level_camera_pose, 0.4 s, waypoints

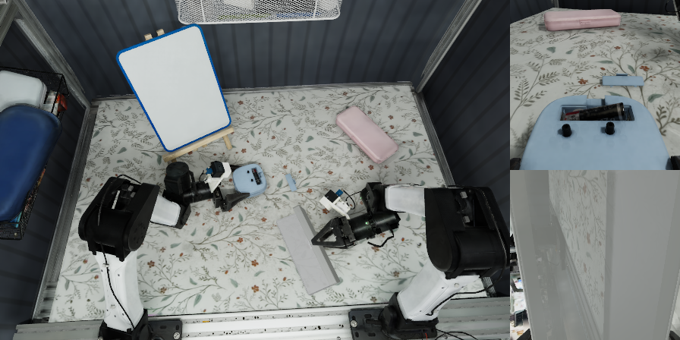R 152 785 186, -90 37 -24, 35 93 14, 73. L -60 799 366, 93 18 32, 33 -1 -94, 87. Camera 836, -2 89 45, 100 2 0
R538696296410537476535593514073 L485700341593518532533499406087

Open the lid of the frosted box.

R538695298408532476529595512068 L485700340593519531532498405077
